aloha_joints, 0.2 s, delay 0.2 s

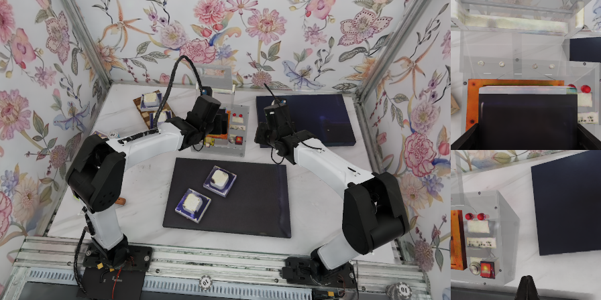R joints 28 91 63 -17 10 28, 402 -129 155, 71 17 -69, 1 -97 -23, 0. L joints -36 105 75 -11 -19 -25, 442 56 157, 78 -14 -61, -9 -99 12, 87. Camera -149 -29 865, 55 4 -83, 7 -100 1
[-0.623, 1.833, 1.316, -0.197, -0.339, -0.439, 0.93, 0.481, 1.580, 1.099, -0.291, 0.171, 0.487, 0.00]

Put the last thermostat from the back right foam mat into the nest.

[-0.639, 1.849, 1.333, -0.209, -0.437, -0.394, 0.74, 0.497, 1.593, 1.081, -0.331, 0.248, 0.448, 0.00]
